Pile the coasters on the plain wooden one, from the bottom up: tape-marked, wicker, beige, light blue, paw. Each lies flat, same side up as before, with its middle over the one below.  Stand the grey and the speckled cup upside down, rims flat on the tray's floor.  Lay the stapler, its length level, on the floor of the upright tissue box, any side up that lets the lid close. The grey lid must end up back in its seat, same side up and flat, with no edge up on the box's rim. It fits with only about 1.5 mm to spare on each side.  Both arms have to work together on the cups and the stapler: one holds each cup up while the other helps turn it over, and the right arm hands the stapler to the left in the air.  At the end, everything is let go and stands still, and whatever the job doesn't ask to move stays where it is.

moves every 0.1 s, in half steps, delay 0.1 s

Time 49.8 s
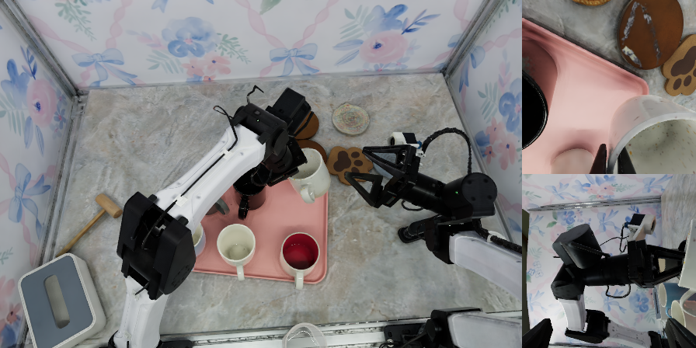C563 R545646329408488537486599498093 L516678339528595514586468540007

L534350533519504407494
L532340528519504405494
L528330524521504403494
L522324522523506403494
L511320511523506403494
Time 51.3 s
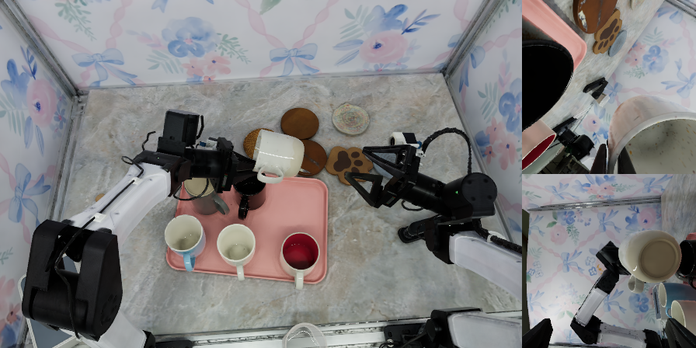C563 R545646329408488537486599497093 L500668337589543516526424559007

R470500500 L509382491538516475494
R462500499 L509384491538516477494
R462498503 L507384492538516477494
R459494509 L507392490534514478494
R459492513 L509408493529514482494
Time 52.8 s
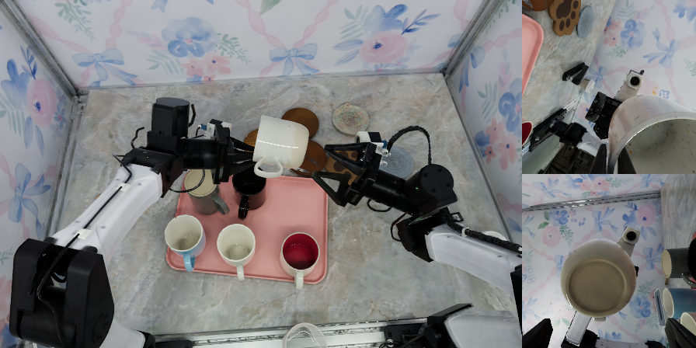C563 R528647330408490537487599495093 L501652336595528515520412543007

R495488508 L500506502
R496494504 L500506502
L500508502
L500508502
L500508502
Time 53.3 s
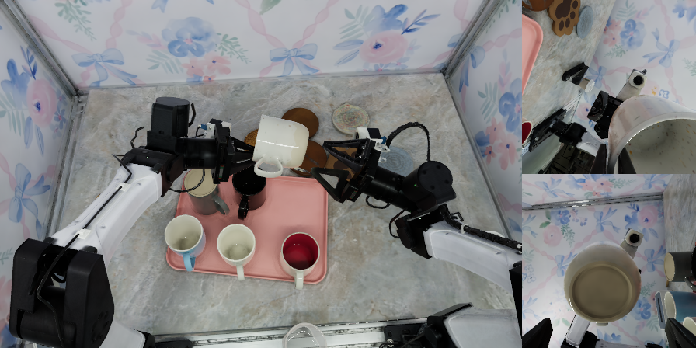C563 R527646331408489537487599496093 L501652336595528515520412543007

L500508502
R498496504 L500506502
R493496508 L500506502
R485496517 L500506502
R478496524 L500504502
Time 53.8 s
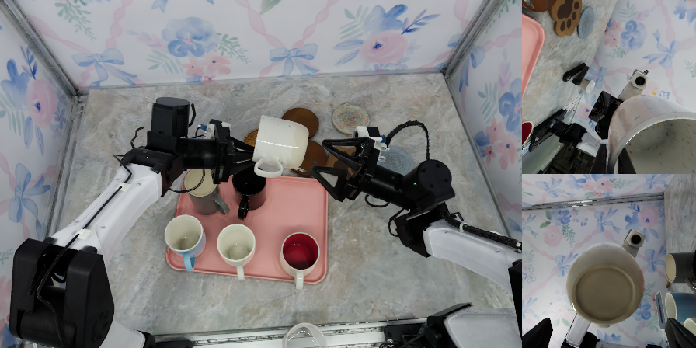C563 R526646332408489537487599497093 L501652336594529515520412544007

R480496525 L500504500
R487498519
R495502510
R498504504
hold
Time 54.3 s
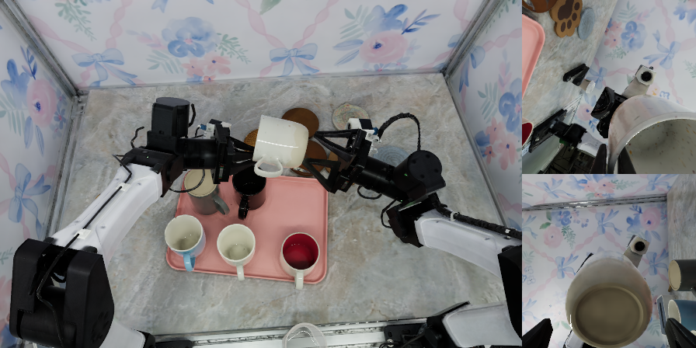C563 R523645336408488537486599498093 L501653336594529515520412544007

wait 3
R498502502
hold
R494502504
R490502503
R488500505
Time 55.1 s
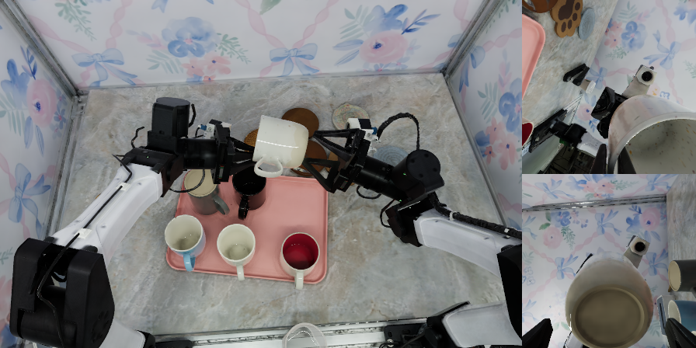C563 R523645336408488537486599497093 L501653336594529515520413544007

R488498505
R485498507
R481498509
R475498508
R471498508
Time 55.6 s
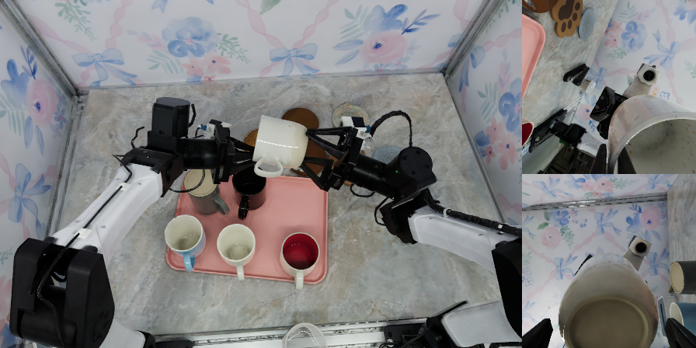C563 R519645337408489536487599497093 L501653336594529515520413544007

R469498508
R469498510
R477498510
R485498509
R494500506
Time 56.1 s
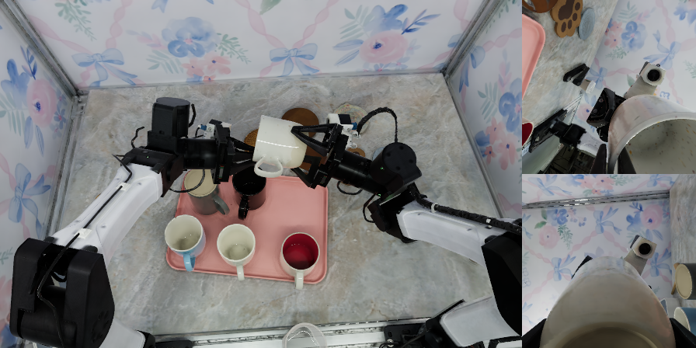C563 R513644338407489536487599497093 L501653336594529515520413544007

R498502504
hold
hold
R500498500500500500460
R500498500500500500460
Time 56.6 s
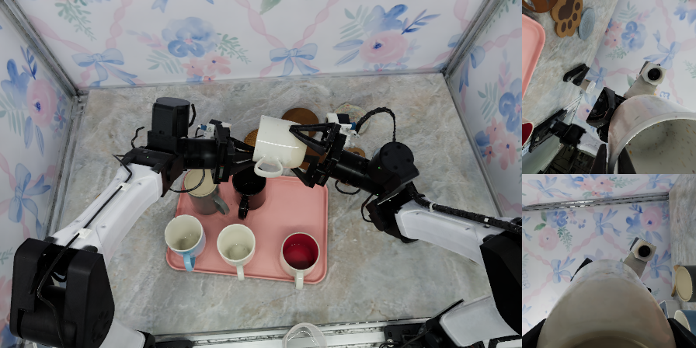C563 R512644339408489537487599497089 L501653336594529515520413544007

R500500500500500500460
R500500500500500500460
R500500500500500500460
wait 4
L500500500500500500530
L500500500500500500530
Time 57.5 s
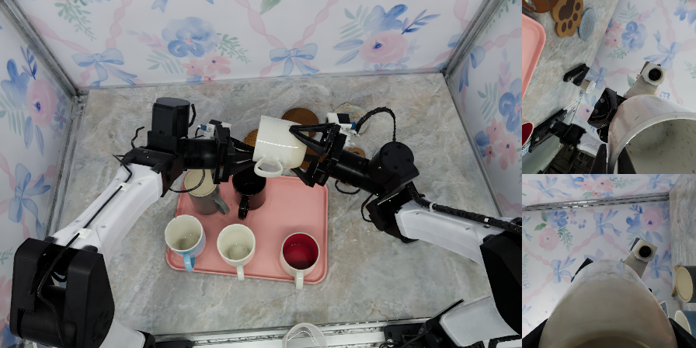C563 R512644339408489537487599497089 L501653336594529515520413544011

L500502500500500500522
R502476496508500505490 L498506500
R502476496508500505490 L498506500
R502476496508500505490 L498506500
R502476496508500505490 L488504501
R502478496508500505490 L476504504
R502478496508500505490 L445500508
R502478496508500505490 L419496512496498504500
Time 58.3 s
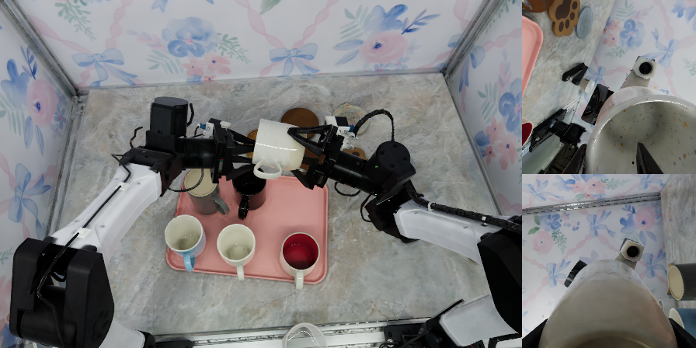C563 R512647339408493538489599493089 L499652337595528515519412543036

R502480496506500496490 L393502504495500514470
R502482496503502490490 L380518489492502525470
R504490496496504472490 L369548458485504541486
R502498498487506455490 L359572427476506554500
R502512500480508440490 L355586401471508564500
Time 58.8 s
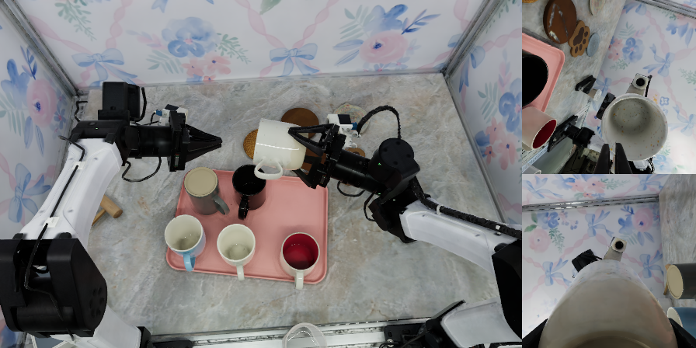C563 R512643338408499539497600495089 L474650340589540522529413541003

R504532498473508430490 L354586385471508568500
R510560495466510421490 L357582371471510568500
R517580489460510417490 L357574365471512568500
R524588480458510415490 L362564354473512568500
R528590476458510415490 L367558346473512566500
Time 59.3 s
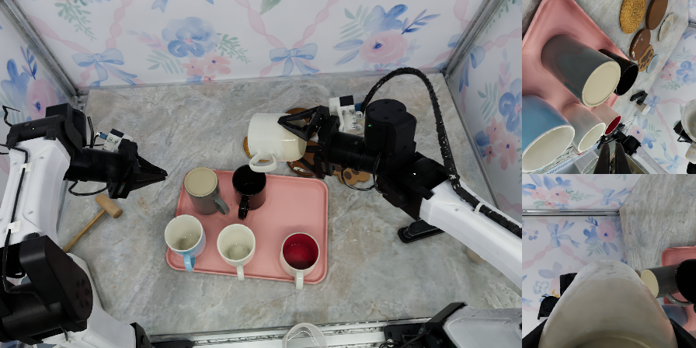C563 R512640340416532543529595487089 L447662327569570520555432548003

R530596476458510415490 L371556340473512562500
R536602473456510413490 L373554340472510560500
R540600469456512413490 L378552339472510558500
R547594465458512413490 L382550337472512556500
R551590460458512415490 L386548335472512554500
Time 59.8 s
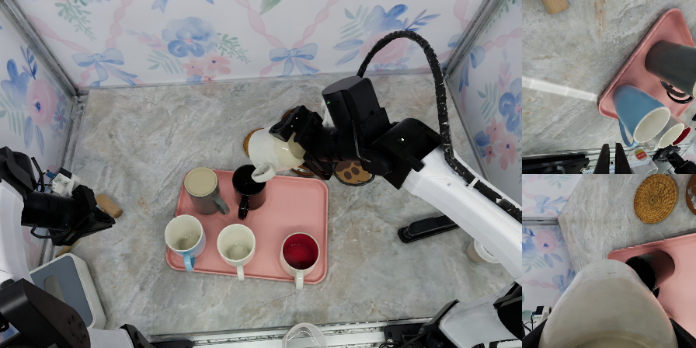C563 R512648338445574539568567470089 L419671301535592515575462554003

R557588456458512413490 L388546335472512552500
R564590453458514411490 L393542340472514550500
R570592447458514411490 L397540344475514546500
R576592443460516415490 L423530374475516536500
R582590442462516421490 L445524402478516526500
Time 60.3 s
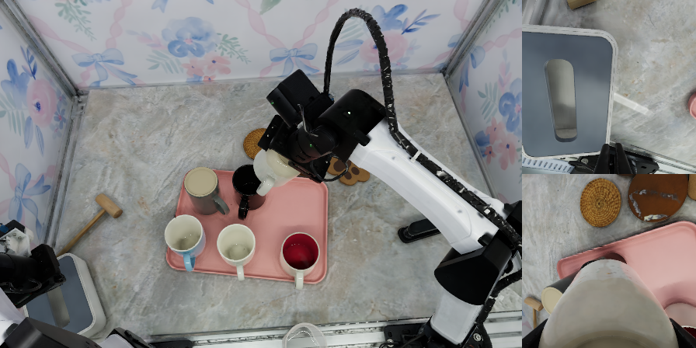C563 R512657336480593530587531461089 L398678274505599509581490558003

R580580448467514435490 L472516440481516515500
R573570455474512448490 L493512459484512505500
R565560463479510460490 L502508468484508501500
R559562466480508466490 L508508471484504497500
R555576464480506468490 L512508471486502495500
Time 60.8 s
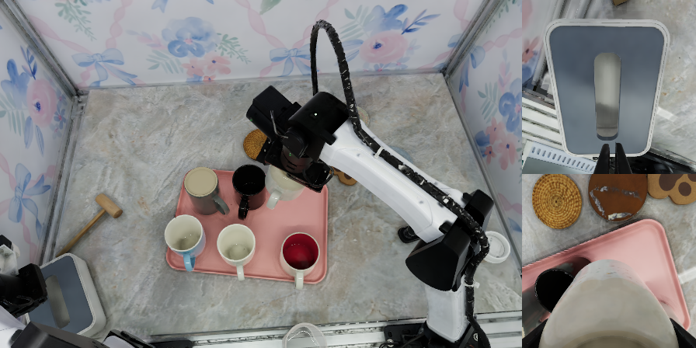C563 R516666333497597524589513456089 L393679271497600507585499553003

R551578466482506473490 L514508471486502495500
R546578469484506477490 L514506475486500495500
R544572471488506479490 L513504481490500495500
R542566473489506481490 L511500489494500496500
R544562471489506481490 L508500495
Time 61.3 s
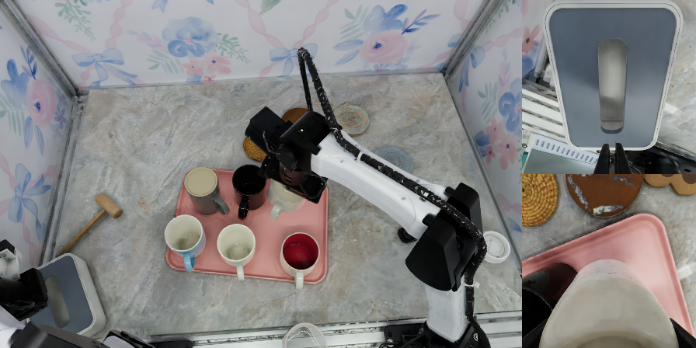C563 R517680333501598520589508455089 L394680267499600502585500552003

R544546471489506481490 L504500498
R546534471489504481490
R546518471489504481490
R549514467487504481490
R553508466488506479490
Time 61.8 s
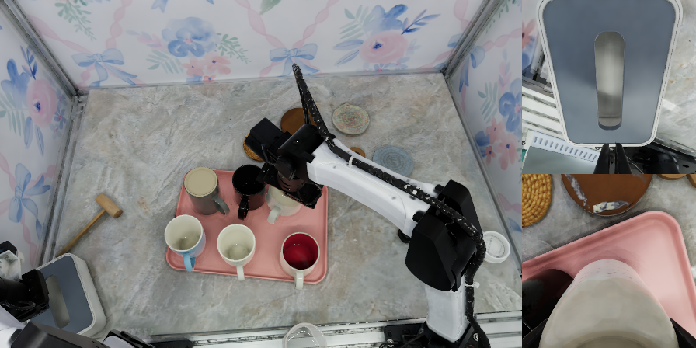C563 R516686334500598522589510456089 L395680267500600501586500552003

R555508462486506477490
R557508462486504477490
R557508462486504477490
R555506462486504477490
R547504467485504481490
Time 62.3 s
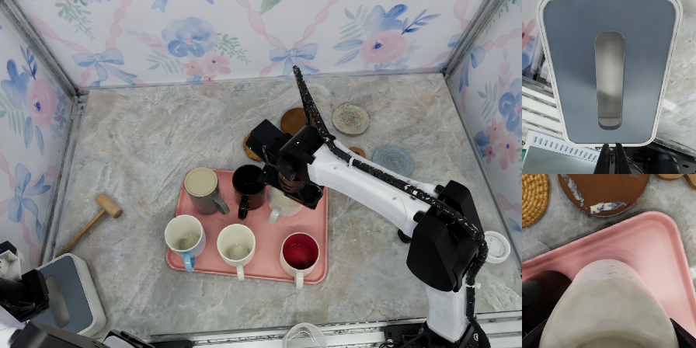C563 R517687333501598521589509455089 L395680267500600501585500552003

R538502471487502483490
R530504476489502487490
R523504482491500489490
R517502487494500494490
R509502493
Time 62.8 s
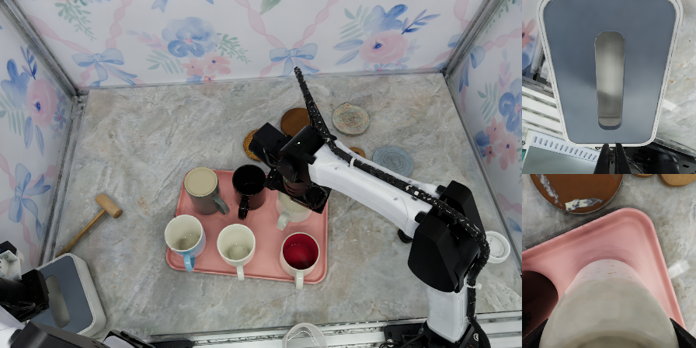C563 R521687330508598517589501454089 L395680267500600501585500552003

R504502496
hold
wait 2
R498502500
R498504500
R500510502
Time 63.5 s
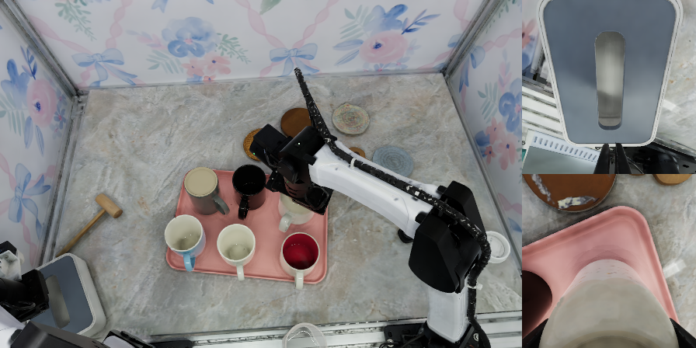C563 R522687329509598516589500454089 L395680267500600501585500552003

R500514502
R500516502
R498516504
R496514506
R494512506
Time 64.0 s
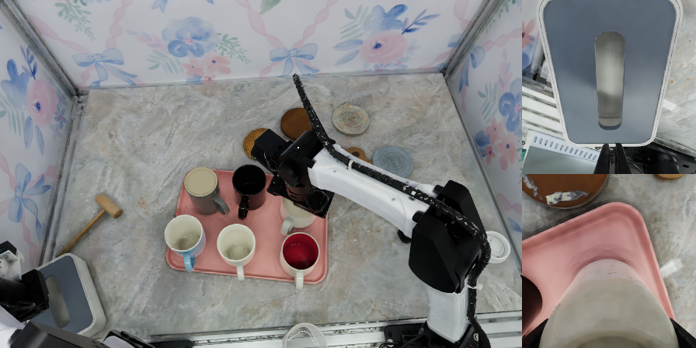C563 R524690328510598515589498454089 L395680267500600501585500552003

R493512508
R493512508
R494514506
R496514506
R496512506
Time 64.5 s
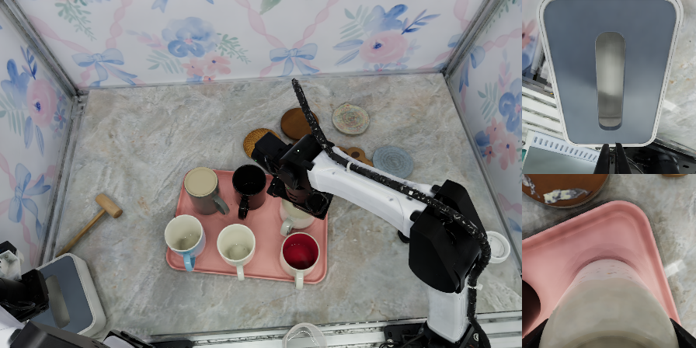C563 R523693328510598516589499454089 L395680267500600501585500552003

R496510506
R496508506
R496506504
R496506504
R498504504
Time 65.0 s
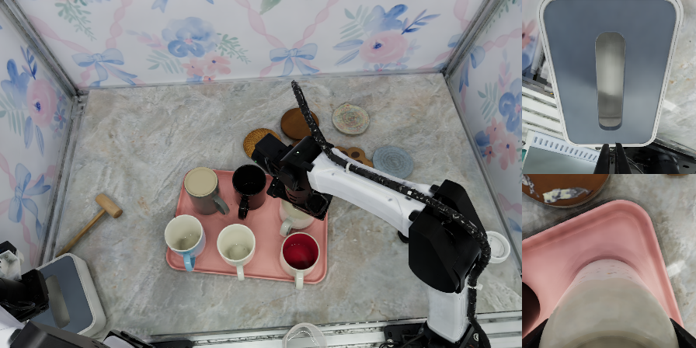C563 R523693328509598516589499454089 L395680267500600501585500552003

R498506504
R498506504
R498504502
R500504502
R500504500
R500504500
R500504500
R500504500
R500504500
R500504500
hold
hold
hold
R500504500
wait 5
R500506500
R500506500
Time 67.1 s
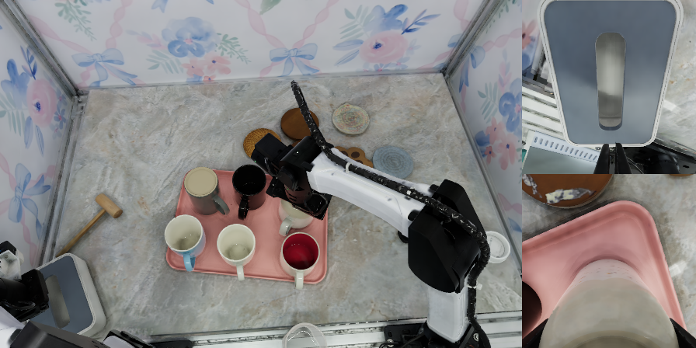C563 R523694329509598516589500454089 L395680267500600501585500552003

R500508500
R500510500
R500510500500500500514
R500510500500500500505
R500508500500500500505
R502510498
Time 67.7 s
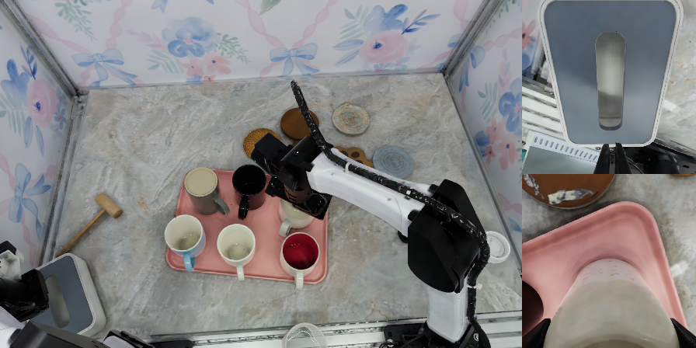C563 R522694329508598517589500454092 L395680267500600501585500552003

R502510498
R502508496
R502496496 L500504502
R502486496 L498510504
R502462496 L491524511
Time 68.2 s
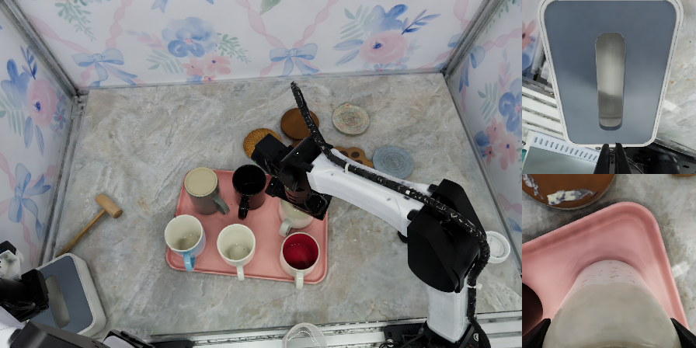C563 R522694329508598517589501454092 L395680267499600501585500552003

R500438498 L489536517
R504416498498502500500 L489546519
R512406495498504500500 L493550518
R549414486498514498469 L499548514
R582420476498522496469 L501544512500500500500
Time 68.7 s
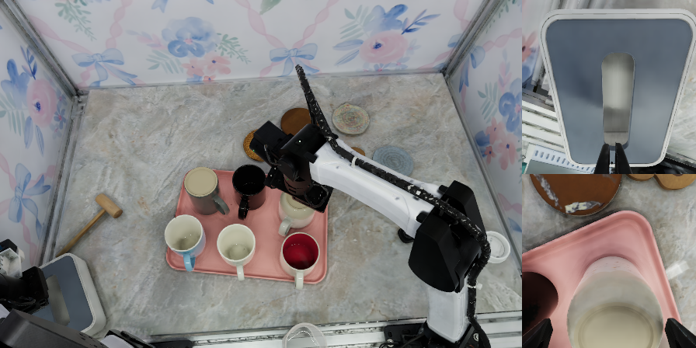C563 R522685330508598518588501453086 L391685270499600501586500552003

R623432467498536496484 L506536506
R647442461500544496500 L508528505
R659464460502550496500 L510522503
R657482461504550496500 L510516501
R653498465504550496500 L514516499
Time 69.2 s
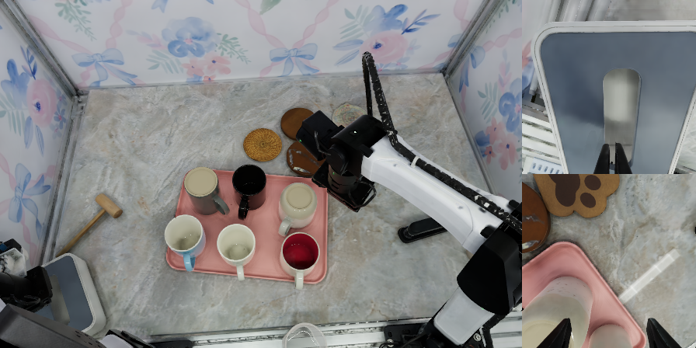C563 R547677326514598514575498434062 L390689271498600502586501551003

R647506471506550498500 L514514499
R642510474508548499500 L514516497
R640514474508548499500 L512516497
R634512476510544499500 L508516499
R630510479510542499500 L504516500
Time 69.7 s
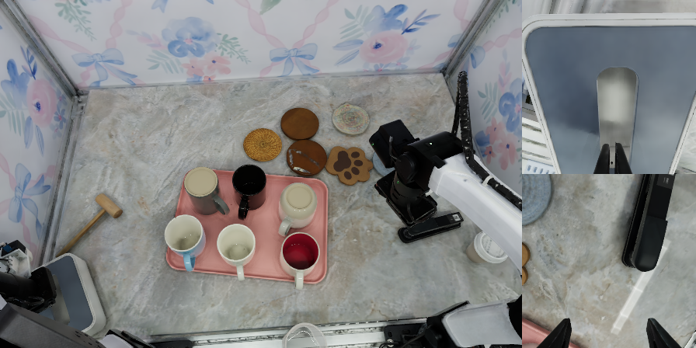C563 R579681319521597508547497412062 L392691271499600501586500551003

R599504485508530499500 L500516502
R571498491506520498500 L500518500
R532494496504506498500 L500518500
R510494499 L500518500
R500492498 L498514502
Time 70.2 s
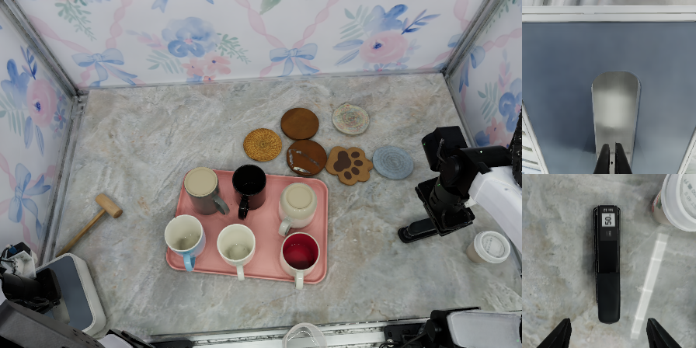C563 R596683316523597506529499404062 L392695270500600501586500552003

R500492496 L498510502
R500492494 L498506502
R500492494
R500492496
R500496496
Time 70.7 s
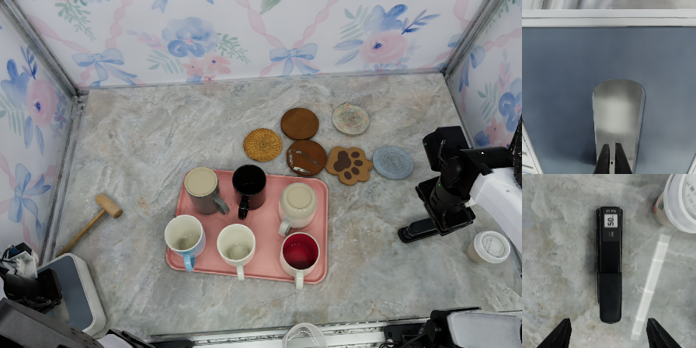C563 R597682316523597507529500404062 L392696271499600502586500552003

hold
hold
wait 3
R498506498 L500500498498500500527
R496514498 L500500498498500500527
R492534495 L500490498500500500514
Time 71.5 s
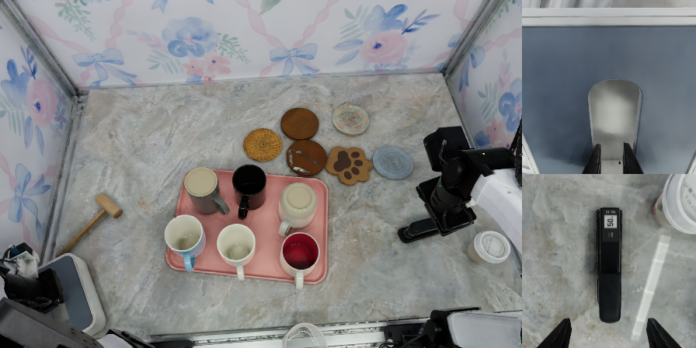C563 R597682316523597507529500404062 L392696271500600501586500552017

R486548497 L500482498500500500509
R484556503 L500458498500500500509
R485554511508502501500 L498434500500500500509
R491550517508504501500 L500414502500500502509
R493548518508504501500 L504408502502500502509
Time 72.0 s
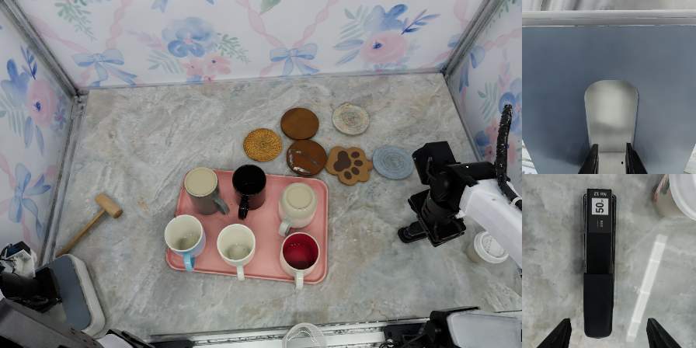C563 R595691313524597505531498405062 L392692271500600501586499552019

R495546518506504500500 L523418508500500502509
R495546516 L539428513500500500509
R495538516 L555438520500500498509
R495530516 L558440524500496500509
R495518514 L560444526500494500509
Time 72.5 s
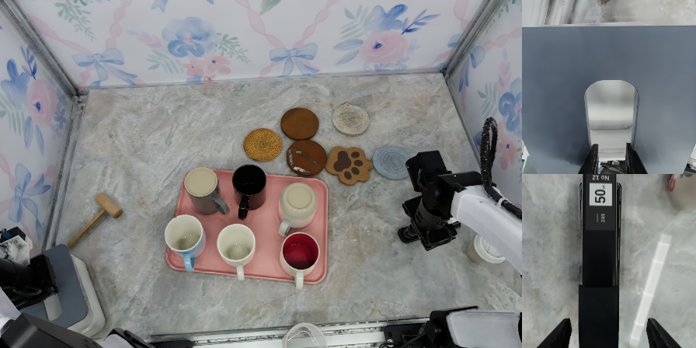C563 R595699313524597506530499405062 L397681275500600500587500549019

R495512512 L562446529502494502509
R497510508502502500460 L562454529502492502509
R498510506500502500460 L562462531502490502509
R498510504498502500460 L560478530502490500509
R498510502498502500473 L558492530504488500509
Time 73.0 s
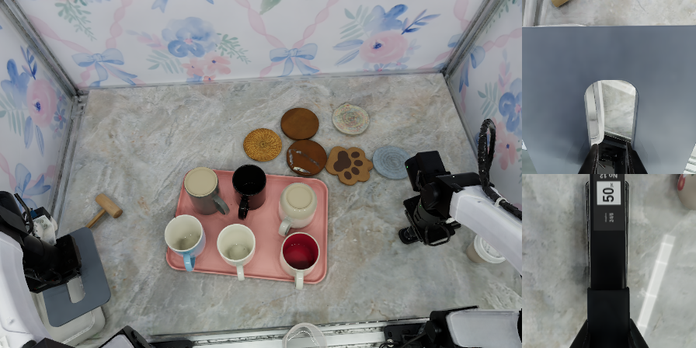C563 R595699314524597508530501405027 L409675282500600499588500547019

R498510502498502500474 L552510528504488502509
R498508502498502502474 L546528523504488502509
R496508500 L537546521504490502509
R494506500 L526554522506490502509
R494506498 L516560523508492503509
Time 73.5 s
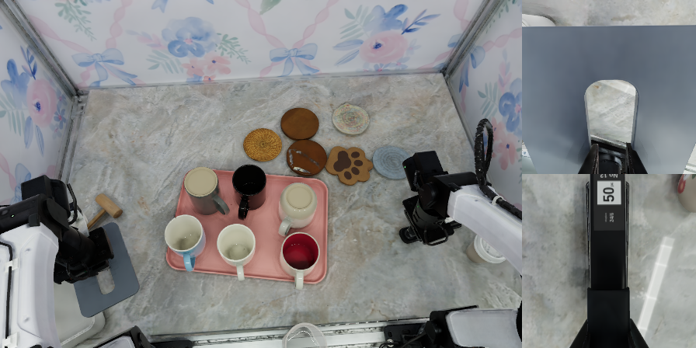C563 R595700315526596508530500405027 L421682286501600496587501548019

R494506498 L510562525510492503509
R494506498 L506566525510494503509
R494506498 L504568524510496503509
R494506498 L500564524510496503509
R494506498 L498560524510498503509
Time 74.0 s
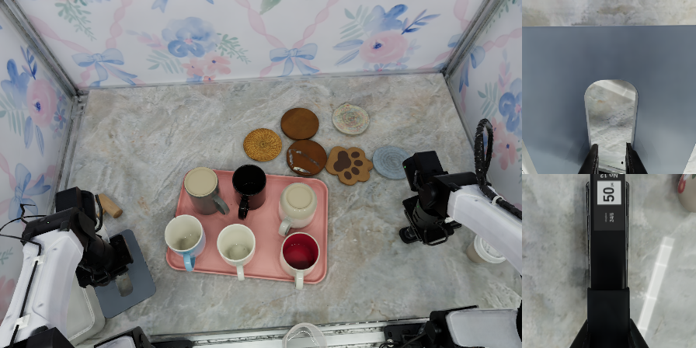C563 R595700315526596508530500405027 L424697286501600496586501550019

R494506498 L496552524510498503509
R494506498 L494546522510498503509
R494504498 L495536520510498503509
R494506498 L495526518508500503509
R494506498 L495516516508500503509
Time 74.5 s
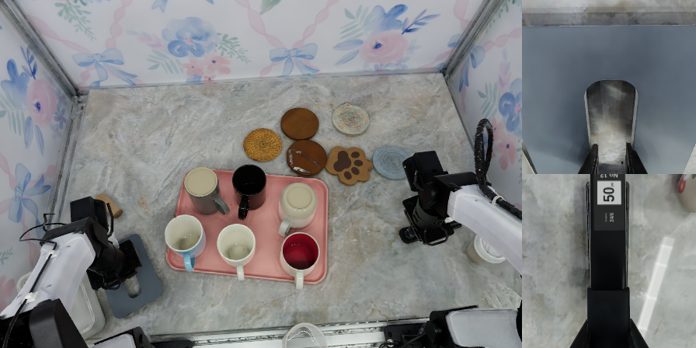C563 R595700315526596508530500405027 L424706287500600498586501551019

R494506498 L495510514506500502509
R494506498 L497504510504500502509
R494506498 L497500508502500500509
R494506498 L498500504502500500509
R494506498 L498498504502500500509
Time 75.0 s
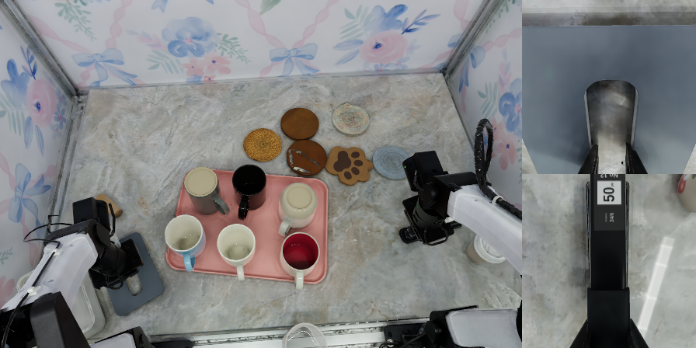C563 R595700315526596508530500405027 L424708289499600500586501551019

R496506498 L498498504502500500509
R494506498 L498498502502500500509
R494506498 L498498502502500500509
R494504498 L498498502500500500509
R494506498 L500498502500500500496
R494506498
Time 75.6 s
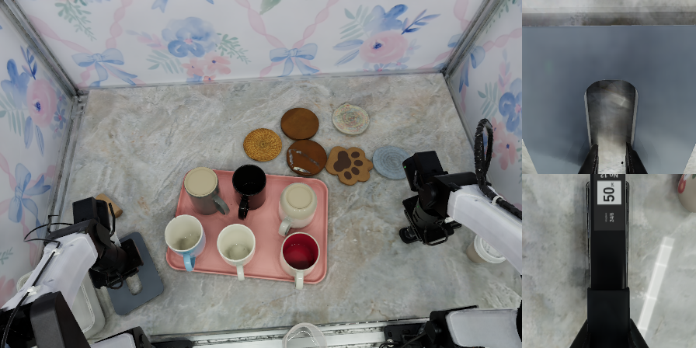C563 R595700315526596508530500405027 L424708289499600500586501551019

R494506498
R494504498
R494504498
R494504498
R494506498
R494504498
R494506498
R496506498
R494506498
R494504498
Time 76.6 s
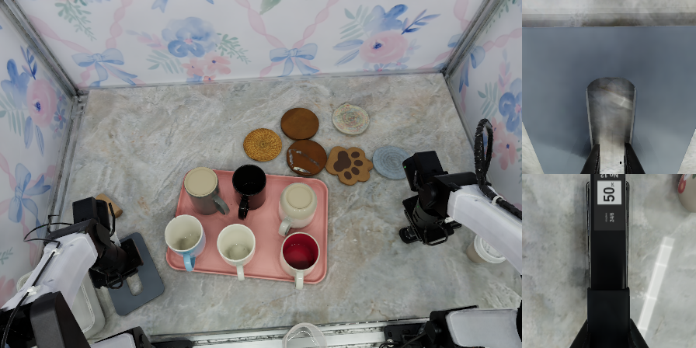C563 R595700315526596508530500405027 L424708289499600500586500551017

R494504498
R494506498
R494506498
R494504498
R494504498
R494506498
R494504498
R494504498
R494492498
R494478498
R494442500 L500492500
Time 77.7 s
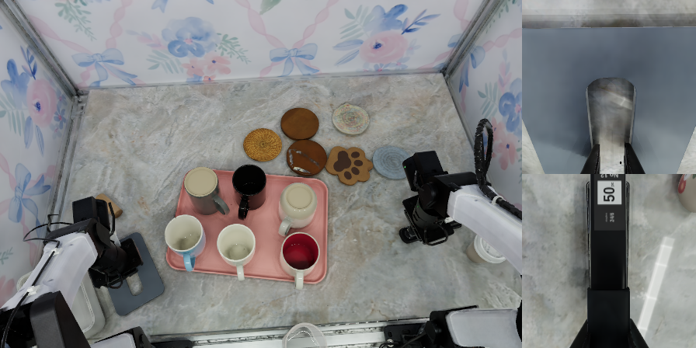C563 R595700315525596508530500404027 L424708289499600500586501551017

R496406502 L500484500
R490380503504496504490 L500462500
R486366505508492505490 L500444498
R462380505513476511490 L506422500504500500540
R437398507515460515490 L512412501504502498540
